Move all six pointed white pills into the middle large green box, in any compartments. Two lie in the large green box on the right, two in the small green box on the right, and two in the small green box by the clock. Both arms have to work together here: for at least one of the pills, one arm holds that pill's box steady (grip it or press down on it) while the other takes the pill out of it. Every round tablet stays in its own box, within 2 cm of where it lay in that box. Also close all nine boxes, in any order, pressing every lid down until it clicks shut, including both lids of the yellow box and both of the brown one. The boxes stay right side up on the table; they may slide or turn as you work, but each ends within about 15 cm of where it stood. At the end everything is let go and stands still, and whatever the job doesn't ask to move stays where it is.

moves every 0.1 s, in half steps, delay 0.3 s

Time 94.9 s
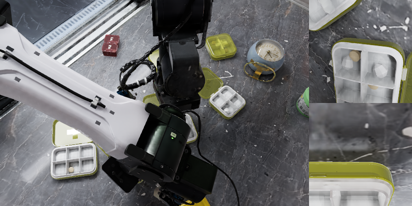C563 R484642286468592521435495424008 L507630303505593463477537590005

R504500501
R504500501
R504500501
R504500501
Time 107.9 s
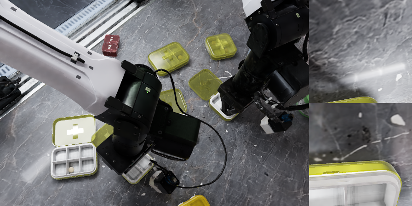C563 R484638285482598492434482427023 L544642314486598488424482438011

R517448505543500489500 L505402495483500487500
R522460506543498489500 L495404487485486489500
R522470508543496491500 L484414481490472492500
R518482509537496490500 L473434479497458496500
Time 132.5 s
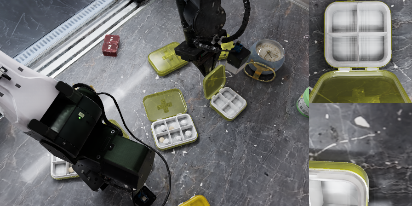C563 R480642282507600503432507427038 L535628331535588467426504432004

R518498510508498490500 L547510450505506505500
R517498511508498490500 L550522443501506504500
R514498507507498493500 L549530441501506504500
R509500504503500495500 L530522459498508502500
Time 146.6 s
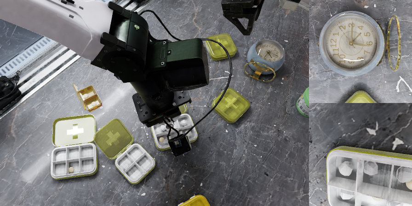C563 R508634305525597497409523465001 L558614357541589481451504413049

R437476462471472508500
R440482465475476509500
R446478466477478507500
R455476468479478506500
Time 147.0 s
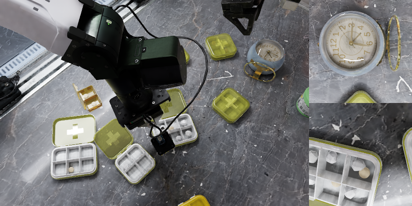C563 R497632301522597490413515452007 L558614357541589481451504413049

R451480471479480506500
R457478472481482506500
R471480479484488503500
R476480481486490503500
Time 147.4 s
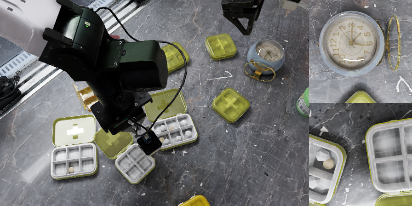C563 R489631298519597485419507442007 L558614357541589481451504413049

R476484482488490502500
R474484481488490502500
R474482481488492502500
R476480481488492502500
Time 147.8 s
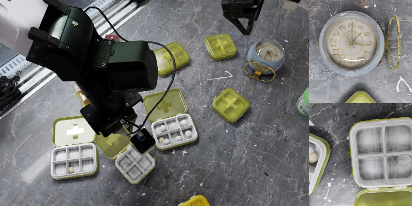C563 R485631296517597481423502437007 L558614357541589481451504413049

R476482482490492502500
R478482484490494502500
R483484487492496502500
R489484488494498499500
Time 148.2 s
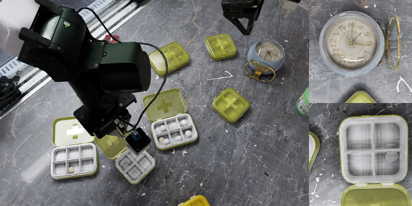C563 R483630295517596480425499434007 L558614357541589481451504413049

R492484489494498499500
R492484489
R492484489
R492486491
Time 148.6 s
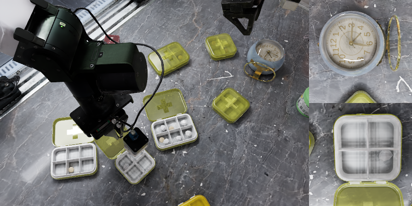C563 R482630295516596479426498433007 L558614357541589481451504413049

R494492493
R495500497
hold
hold
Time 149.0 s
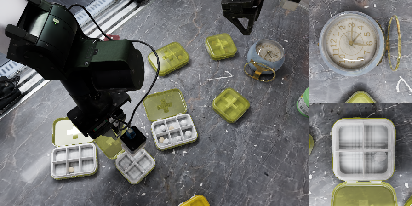C563 R481628294518596477426497432007 L558614357541589481451504413049

hold
hold
R515502485509500513525 L478502494505512503476
R528504468515500525525 L457506488509522506476
R552514453518500527513 L437506482514534509487
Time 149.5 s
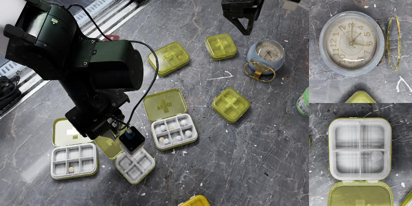C563 R481628294517596476426496432007 L558614357541589481451504413049

R558528455519498523500 L422506479517542511500
R530530479516496517500 L442504487514534509500
R512520500513494512500 L442502485514536509500
R502508512509494506500 L435502483514540509500
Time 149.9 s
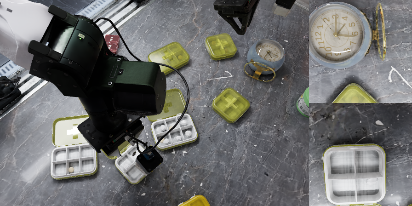C563 R488629285507598480425492434032 L551615354536591480440506420025

R505502513507496503500 L423504475515546511500
R511502512506498501500 L414508471517552513500
R512502510506498499500 L415512475517552513500
R510504508 L416516477517552513500
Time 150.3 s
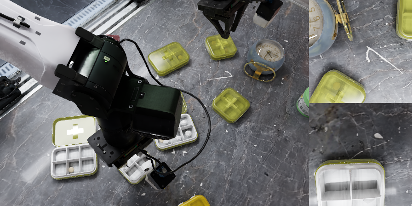C563 R487632283502599483426490433032 L541615350530593477426508433025

R505506505 L414516479515552513500
R503504504 L416514477513554514500
L415512475511554512500
L415512475511554512500
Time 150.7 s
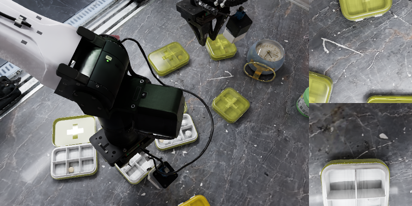C563 R489632284502599485426491433032 L528615344520595475411507455025

L413512475509554513500
L413514475508554511500
L414514477506554511500
L413514475504556511500
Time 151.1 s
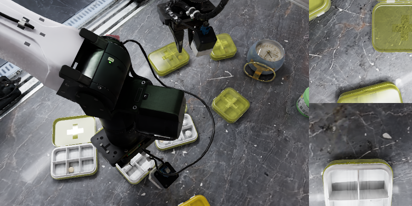C563 R489632284502599486426492433032 L513616338508596473401504484025

L415512475502556512500
L415510473500554512500
L412510471498554513500
L412510469496556511500
